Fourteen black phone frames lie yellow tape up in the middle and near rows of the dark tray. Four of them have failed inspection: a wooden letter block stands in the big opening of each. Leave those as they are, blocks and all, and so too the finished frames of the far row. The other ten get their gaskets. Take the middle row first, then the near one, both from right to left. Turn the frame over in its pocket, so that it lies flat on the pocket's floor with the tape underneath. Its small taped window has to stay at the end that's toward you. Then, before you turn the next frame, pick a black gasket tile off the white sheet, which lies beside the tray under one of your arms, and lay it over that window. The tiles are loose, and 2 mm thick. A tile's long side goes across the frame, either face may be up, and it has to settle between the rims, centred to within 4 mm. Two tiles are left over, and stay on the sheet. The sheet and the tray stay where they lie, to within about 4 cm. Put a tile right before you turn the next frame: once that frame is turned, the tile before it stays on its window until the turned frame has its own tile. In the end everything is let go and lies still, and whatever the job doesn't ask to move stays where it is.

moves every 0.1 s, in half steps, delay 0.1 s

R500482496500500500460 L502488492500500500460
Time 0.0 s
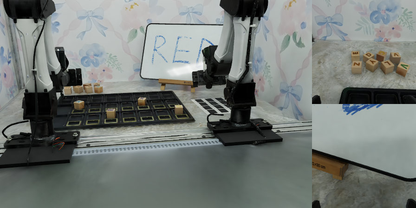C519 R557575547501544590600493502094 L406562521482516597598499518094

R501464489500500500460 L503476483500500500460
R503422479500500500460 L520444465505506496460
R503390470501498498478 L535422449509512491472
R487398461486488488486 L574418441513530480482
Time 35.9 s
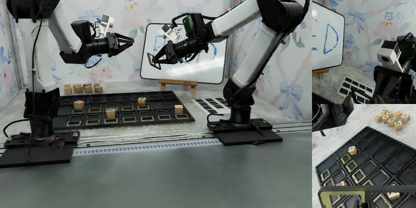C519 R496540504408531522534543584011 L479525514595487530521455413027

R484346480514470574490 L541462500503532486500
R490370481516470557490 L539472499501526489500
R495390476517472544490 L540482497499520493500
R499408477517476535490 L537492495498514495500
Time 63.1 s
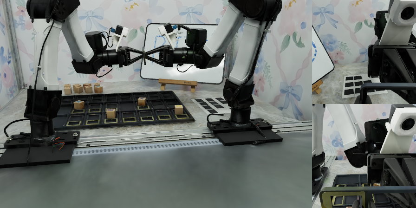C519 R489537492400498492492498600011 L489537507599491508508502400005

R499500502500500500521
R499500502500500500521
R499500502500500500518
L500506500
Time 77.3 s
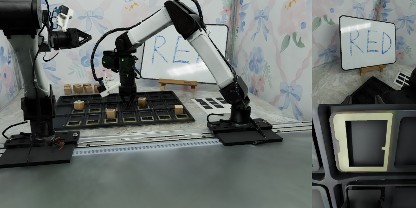C519 R471590499498600499486501599030 L435522513570501571570482431027

R499496502500500500506
R499496502
R499496502
R499496502
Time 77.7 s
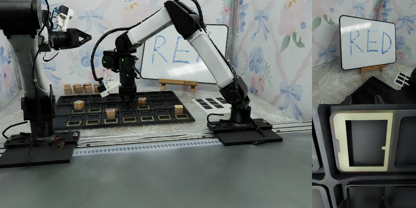C519 R471590499498600499486501599037 L435523513570501571570482431027

R498496503
R496498503
hold
hold
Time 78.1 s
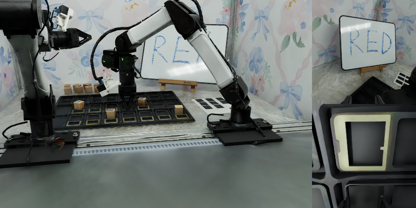C519 R471589499497600499486501599037 L435522513570501571570482431027

hold
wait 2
R502484501
R502464501
R483438502500500509500
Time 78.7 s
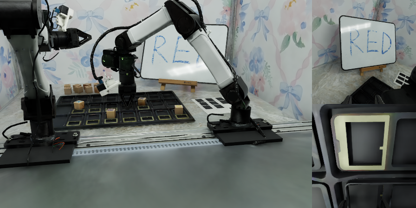C519 R471588499498600499486501599037 L435522513570501571570482431027

R468420505500502516500
R438452509497500530500
R413486513495500541500
R412522510495500541500
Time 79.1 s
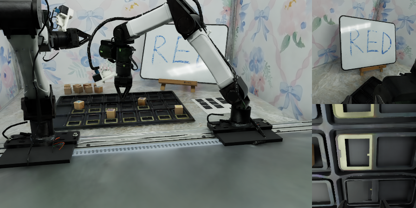C519 R464580501487599498485500599037 L435522513570501571570482431027

R416544510496500537500
R442560509495500525500
R467572502495500513500
R484564500496500507500
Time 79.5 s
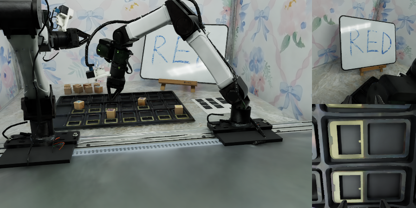C519 R455584502474596497485498599037 L435522513570501571570482431027

R488550500
R490536501
R494530499
R497530498
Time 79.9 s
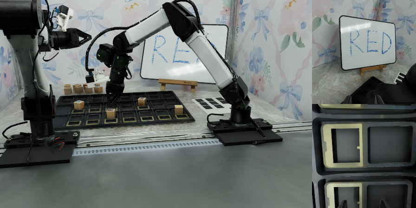C519 R453587502471596498485497599036 L435522513570501571570482431027

R500532496
R502530497
R502530497
R502528497
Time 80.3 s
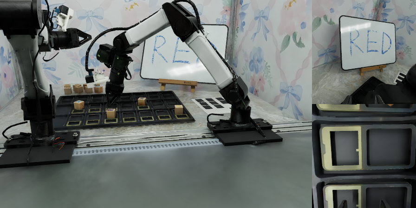C519 R453589502471596497484498599036 L435522513570501571570482431027

R501518498
R500506500
hold
hold
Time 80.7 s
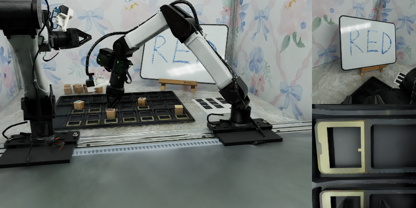C519 R453591502471596496484499599036 L435522513570501571570482431027

hold
hold
R500498500498502499463
R500498500498502499463
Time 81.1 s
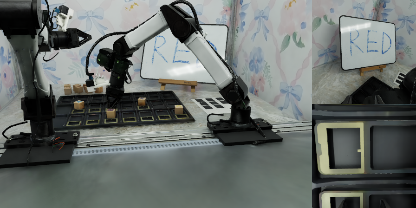C519 R453591502471596496484499599016 L435522513570501571570482431027

R500498500498502499484
R500498500500500500490
R500496500500500500490
R500498500500500500490
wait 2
R500478500
R499458502
R499412502501502503490
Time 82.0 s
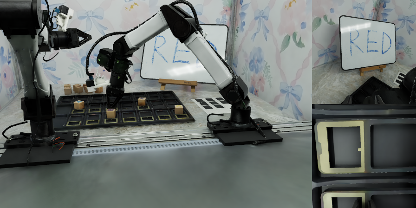C519 R454590501473596495485500599011 L435522513570501571570482431027

R499372502501502507490
R514356496500516530490
R529350489497526551490
R540362486494534568490 L512500500501506498500
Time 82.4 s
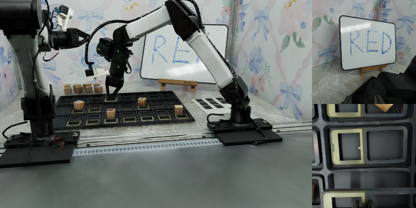C519 R455579501469595495489501599011 L435522513570501571570482431027

R524376493495536582490 L523502497502512497500
R508386498495534591490 L541506493505520496500
R503386499495530596490 L558512491504528493500
R500372500495526603490 L578518484503540490500
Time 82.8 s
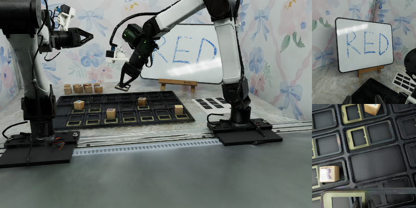C519 R468566497438579499509508599011 L439521513575498566565484426027

R502356501498520606490 L592524478502546488500
R508344498499512609490 L600528473502552488500
R515336494501506608490 L602524470503554490500
R522334489505498606490 L595518469505552491500
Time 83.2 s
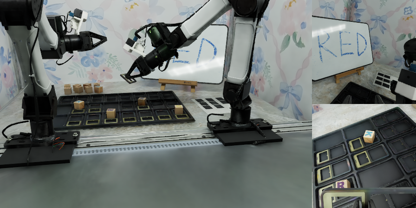C519 R473554496411546505516521597011 L454525511589493546544482412027

R530334483510492602490 L591510468507550492500
R533340482516488591490 L581502474507546495500
R538346478519486581490 L573502476507542495500
R533362477522486567490 L562502480505534496500
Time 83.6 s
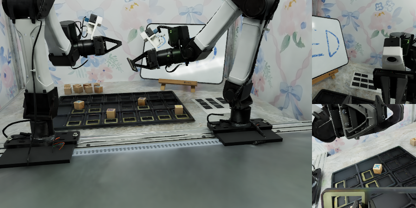C519 R478541496401510504506528596011 L468527508597490522520483404027

R533384475523486554490 L557508484501528498500
R530406475521488544490 L548506488498518499500
R528424479519490536490 L541504493497510501500
R521446482513494526490 L531510499496504500500
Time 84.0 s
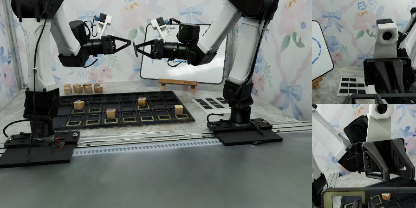C519 R482528494401489498495522598011 L477525505599488510508487401027

R514464487511498518490 L522514505493500501500
R510476490509500512490 L513516510493498501500
R508482493507502508490 L509518512491498500500
R509486496505502507490 L506518510490498501500
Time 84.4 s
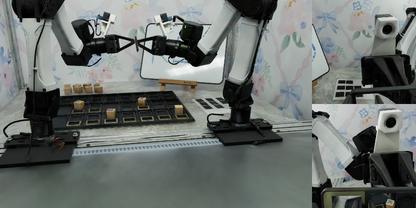C519 R482525492401485494491519598011 L479525504599488508507487401027

R508488498505504507490 L506518510490498501500
R507488499505504507490 L504516509493498501500
R504488500504504505490 L505516507493498501500
R503490504 L503516506493498501500
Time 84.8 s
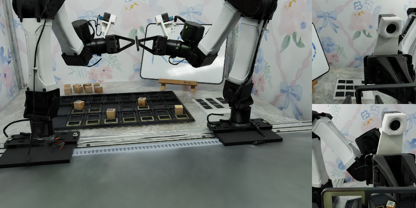C519 R483524491402482494491517598011 L479526505599488509507486401027

R503494504 L503512504
R501494503 L501508503
R501494503 L500506500
L500504500
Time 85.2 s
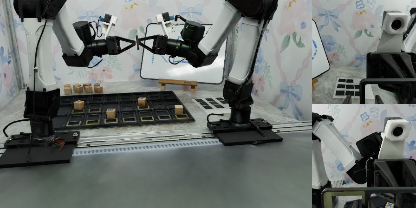C519 R483523492402482495492517598011 L480527506599488510508484402027

hold
hold
hold
L510500499500500500495
L519500499500500500495
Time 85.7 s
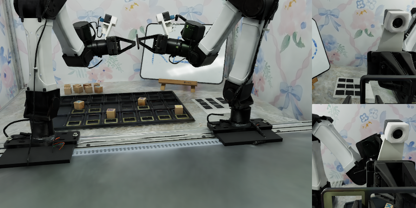C519 R483523492402482496492517598011 L480527506599488510508483402025

L522498501
L520496505
L511494509
L506492510
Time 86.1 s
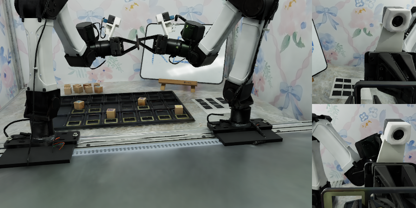C519 R483524492402482496493517598011 L483528505599489509507482402022

L502494508
L502494505
L500492504
L501492503
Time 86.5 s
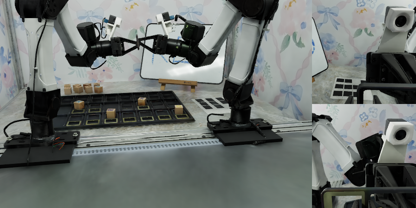C519 R483524492402482496493517598011 L483528506599489510508482402022

L501492503
L499494502
hold
hold
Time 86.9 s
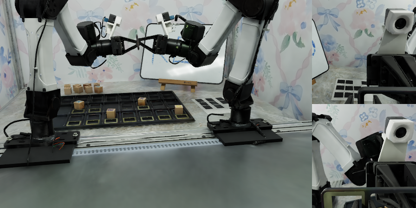C519 R483524492402482496493517598011 L484527506599489510508483402022

hold
L500500500500500500478
L500500500500500500478
L500500500500500500493
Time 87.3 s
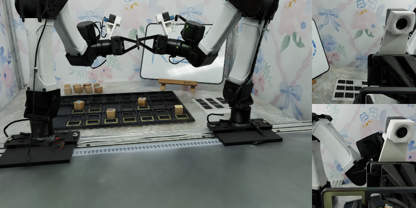C519 R483524492402482495492517598011 L483527507599488511509483402005

L499500497
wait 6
R500500500500500500521
R500500500500500500521
R500500500500500500518
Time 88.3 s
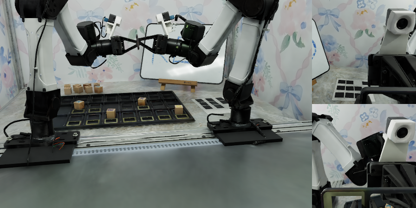C519 R483523492402482495492517598030 L484527506599489510508483402005

hold
hold
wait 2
R520502502
R537500503499498502500
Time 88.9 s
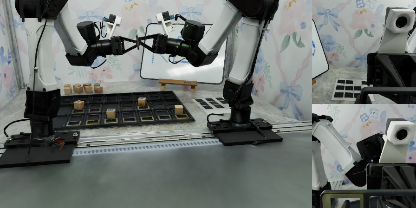C519 R484523492402482496493516598031 L484527506599489510508483402005

R574510507492506498500
R599522503483512493500
R598544502470526483500 L493512505498490503496
R581566502458534477500 L484524507494478506496
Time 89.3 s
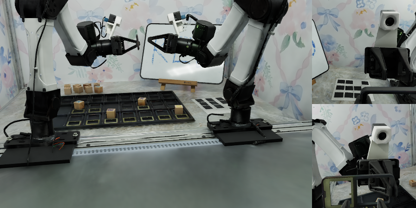C519 R496523496402481506502517598031 L484527506599489510508483402005

R565592511446540470500 L473544512491462516496
R560614529438548463500 L463556516489452524496
R563630540434554458500 L455570527490444538496
R565640539432554453500 L446586534487440552496
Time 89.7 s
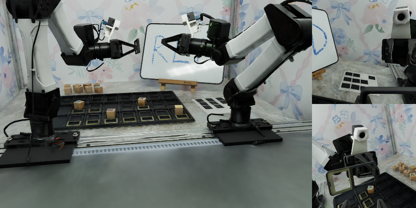C519 R508527496405493530526532591031 L480532506596497528527480406005

R573650538431554448500 L441604536484446566496
R579648535431554443500 L439616532479452578496
R585636529434552438500 L439620528476464588496
R587622521438548438500 L440610521476476592496
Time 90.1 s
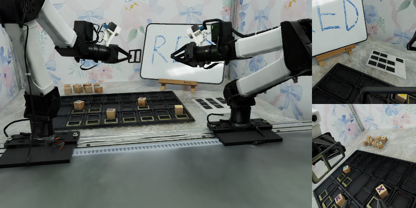C519 R519543502419526552558545568031 L473544512582529550555487417005

R590618516442542436500 L440600512477490595496
R592620512441538433500 L443600503474500596496
R592618508441532430500 L445608497470512595496
R591608505444526432500 L444608489467518596496
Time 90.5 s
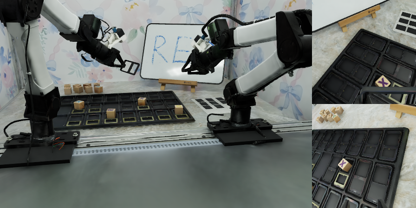C519 R532559506445563555584537540031 L466554517559564549561505421005

R589596504448520434500 L443598484467528592496
R588586503451516436500 L444586482466534589496
R580576501454510440500 L444578480465540583496
R575568501458506444500 L447572480463542578496
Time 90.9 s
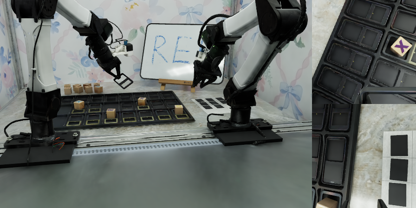C519 R544573508475590537596517524031 L460566519532589533546516412005

R559568496467502456500 L449572476463544571496
R545572493475500467500 L452572475464542565496
R528564491483498481500 L460580473470534550496
R516556493491498491500 L466586474475528536496
